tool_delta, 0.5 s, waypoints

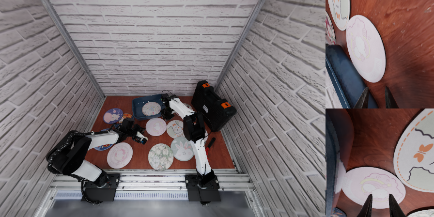R 31 732 474, -16 99 0, 66 11 -74, 26. L -146 751 376, 54 71 45, -51 70 -49, 25. Camera 804, 1 78 63, 100 -1 0

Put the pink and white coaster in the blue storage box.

R500518531492503506501 L508499515510501506501
